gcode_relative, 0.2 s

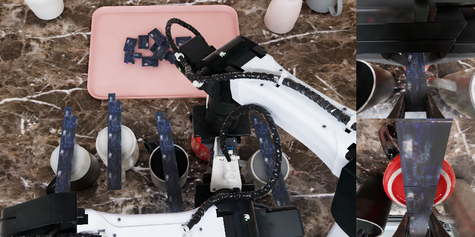R 231 -95 105, -17 -1 -99, 3 -100 1, 25. L 171 -97 101, 71 2 -70, 2 -100 0, 25. Camera 5 -9 787, 38 -1 -93, 1 -100 2

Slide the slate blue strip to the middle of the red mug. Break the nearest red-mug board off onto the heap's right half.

T1 G91 G1 X0.2 Y0.3 Z6.4 A0.0 B0.0 C0.0 S0.0
T2 G91 G1 X-1.3 Y0.4 Z4.7 A0.1 B-4.6 C0.1 S0.0
